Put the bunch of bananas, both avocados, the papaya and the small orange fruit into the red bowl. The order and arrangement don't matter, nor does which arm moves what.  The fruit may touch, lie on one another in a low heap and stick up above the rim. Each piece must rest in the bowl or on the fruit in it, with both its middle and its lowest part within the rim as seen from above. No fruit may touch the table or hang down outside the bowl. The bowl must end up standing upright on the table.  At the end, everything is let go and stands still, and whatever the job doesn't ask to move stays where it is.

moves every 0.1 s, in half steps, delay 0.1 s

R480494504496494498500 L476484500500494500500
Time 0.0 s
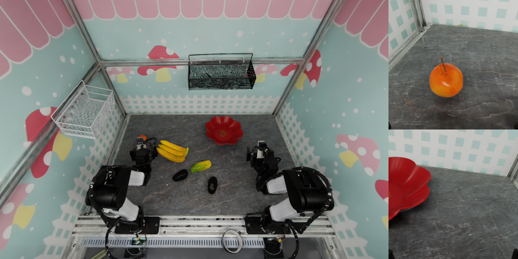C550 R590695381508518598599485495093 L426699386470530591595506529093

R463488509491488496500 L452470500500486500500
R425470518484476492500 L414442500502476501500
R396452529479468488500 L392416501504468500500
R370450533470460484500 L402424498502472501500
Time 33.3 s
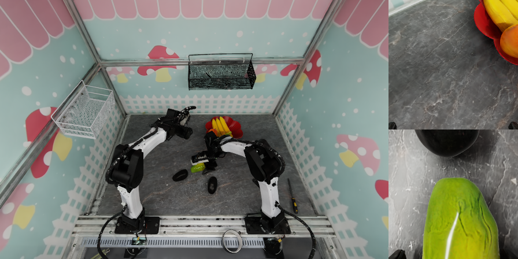C550 R510721360447583481468502595074 L488687409539571558583499445084

R497494501501500503493
R500496500
R500496500
R498496499
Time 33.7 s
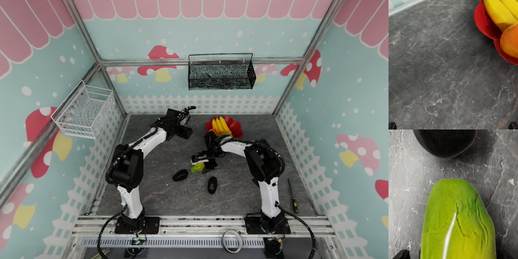C550 R510721360447583481468501595068 L488687409539571558583499445084

R498496499
R498496499500500500460
R500496500500500500460
R500496500500500500460
R500496500500500500460
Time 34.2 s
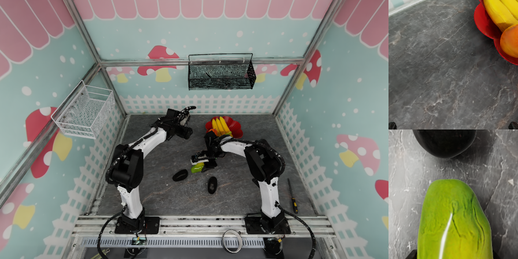C550 R510721360447583481468501595050 L488687409539571558583499445084

R500496500500500500460
hold
R499496502
R501466503 L493502477502504501500
R501438503 L487506452502506501500
R506388505 L474510409502510501500
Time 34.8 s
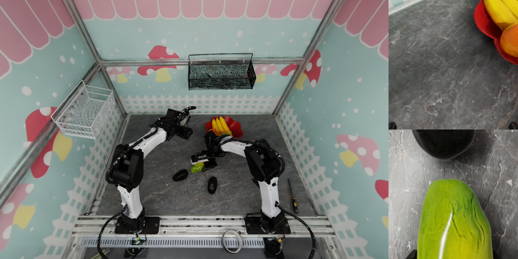C550 R510720360447583481468502595050 L488689408539572557583499445084

R514346504 L466496378505514498500
R532322517500508504490 L466476365511518496500
R548322525497514505490 L467472361514520493500
R581358549490528508490 L468484360513522495500
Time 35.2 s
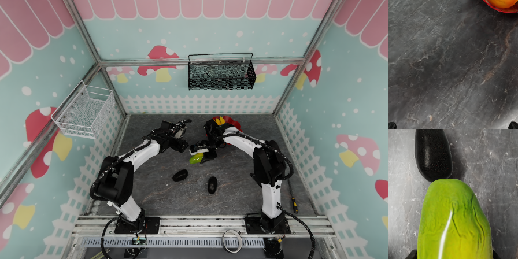C550 R509697365444582485470497595050 L482693387541575552580498440084

R599388568483538514490 L466500354510522498500
R609430588480548519490 L464510353507524499500
R607460602477554525490 L466520350504524500500
R600490612476556528490 L466542354502524501500
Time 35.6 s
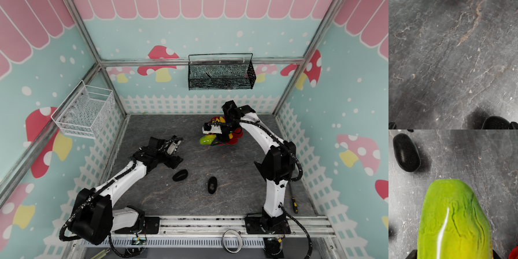C550 R525677380436577499493496600050 L476692365548571552574500433084

R595504623476558533490 L467562361497522501500
R593502631480560535490 L477574397495518502500
R594494640486562535490 L485574427494516504500
R592502644490562535490 L494552460494512504500
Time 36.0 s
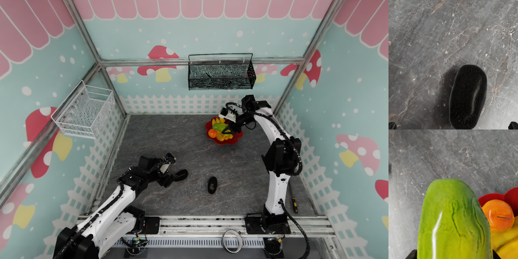C550 R543676399429569514526507596050 L471698346552570549568500427084

R593516647492562536490 L498530477497508501500
R582554633493556534490 L501510489
R573582624495552531490 L501508489
R550586592497538525490 L501510489
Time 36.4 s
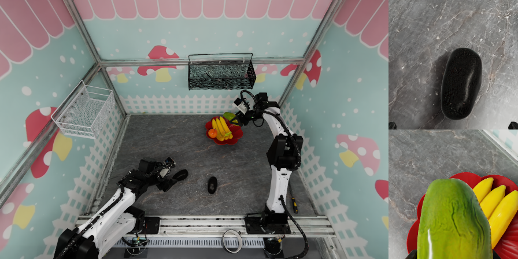C550 R559680420428560535554517582050 L470702344553572546566499425084

R534584569500528520490 L501510489
R514552546505514513490 L501508494
R505522531509506509490
R503506521510502507490
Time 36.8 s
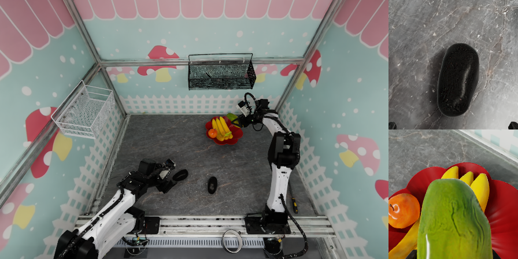C550 R564692428430557543564524572050 L470704342553572545565499424084

R503506512506500505490
R503510508
R502512505
R500512504
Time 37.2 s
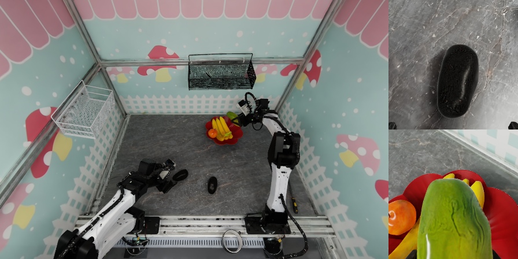C550 R564691430429554545564523573050 L470704342554571545565499424084

R501514503
R502512501
R502508501
R503504499
